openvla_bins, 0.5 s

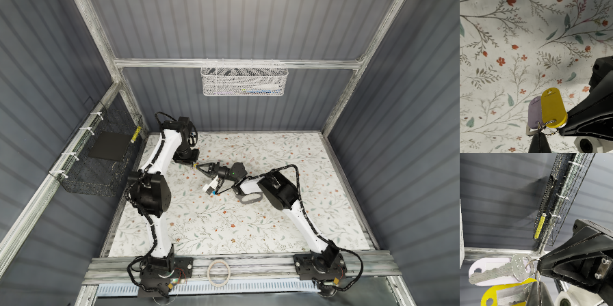R -146 68 880, -96 -24 -15, 23 -36 -90, 1. L -178 55 864, 10 59 80, 98 7 -18, 2. Camera 876, 1 -63 -78

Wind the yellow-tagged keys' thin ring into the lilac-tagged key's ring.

127 128 129 128 128 128 0 128 127 129 129 128 128 0
